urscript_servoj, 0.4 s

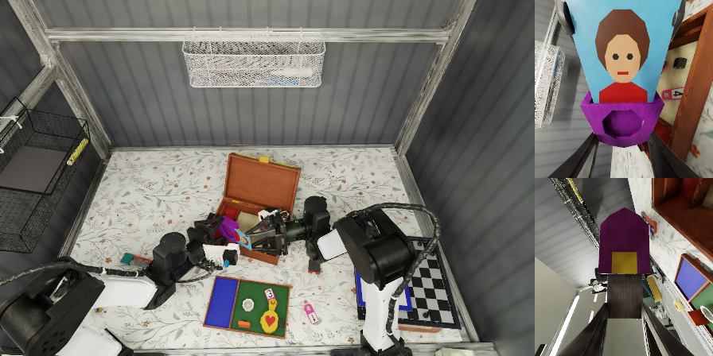R joints 22 113 42 68 -80 109, 271 -11 146, -22 98 0, -37 -9 -92, 45. L joints -34 88 20 53 2 74, 321 76 118, 78 -57 -26, -37 -9 -93, 61. Camera -122 -49 882, 63 -1 -77, -2 -100 0
servoj([0.3838, 1.9750, 0.7303, 1.1903, -1.3955, 1.9026]) # right
rq_move(136) # right
servoj([-0.5986, 1.5319, 0.3531, 0.9266, 0.0343, 1.2876]) # left
rq_move(91) # left

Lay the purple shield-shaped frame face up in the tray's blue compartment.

servoj([0.4008, 2.0151, 0.7727, 1.1873, -1.3695, 1.9077]) # right
rq_move(255) # right
rq_move(201) # left
